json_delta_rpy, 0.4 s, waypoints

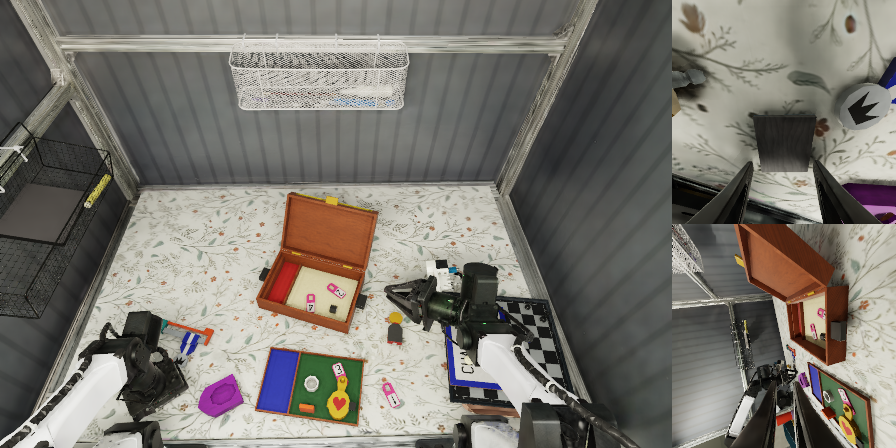R 282 -171 159, 49 82 -30, -21 -22 -95, 20. L 121 309 13, 0 0 -100, 59 -81 0, 63. Camera -122 -49 882, 63 -1 -77, -2 -100 0

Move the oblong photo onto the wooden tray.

{"right": {"position": {"x": 0.1, "y": -0.2, "z": -0.1}, "rotation": {"roll": 0.4, "pitch": 0.0, "yaw": -0.6}}, "left": {"rotation": {"roll": -0.7, "pitch": 0.0, "yaw": -0.4}, "grip": 0.00}}
